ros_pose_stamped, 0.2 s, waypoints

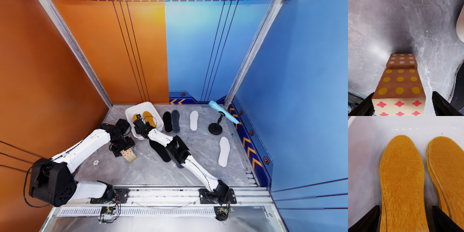R 478 212 28, 69 39 -61, 47 -88 -2, 70. L 233 244 106, 1 0 -100, 65 -76 1, 80. Camera -61 -64 788, 65 0 -76, 0 -100 -1
right_pose: {position: {x: 0.4777, y: 0.2116, z: 0.0282}, orientation: {x: -0.871, y: -0.214, z: -0.427, w: 0.119}}
right_gripper: {position: 0.0704}
left_pose: {position: {x: 0.2326, y: 0.2436, z: 0.1056}, orientation: {x: 0.937, y: 0.349, z: 0.004, w: 0.004}}
left_gripper: {position: 0.0798}

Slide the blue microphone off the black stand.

right_pose: {position: {x: 0.4703, y: 0.2011, z: 0.0872}, orientation: {x: -0.869, y: -0.213, z: -0.433, w: 0.110}}
right_gripper: {position: 0.0751}
left_pose: {position: {x: 0.2300, y: 0.2471, z: 0.1472}, orientation: {x: 0.937, y: 0.349, z: 0.000, w: 0.001}}
